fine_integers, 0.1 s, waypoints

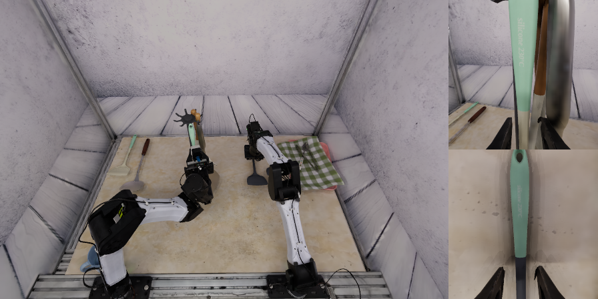R 576 -209 25, 37 -3 -93, 0 -100 3, 30. L 398 51 272, 96 23 16, 23 -97 0, 29. Camera -148 -54 891, 67 0 -74, -1 -100 0
57601,-20863,2539,30588,8,5844,3027,39758,5125,27173,-19201,-2252,-22490,2879

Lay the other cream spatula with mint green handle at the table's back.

57600,-20861,2365,30589,-2,5837,3056,39680,5105,27155,-19159,-2266,-22489,0
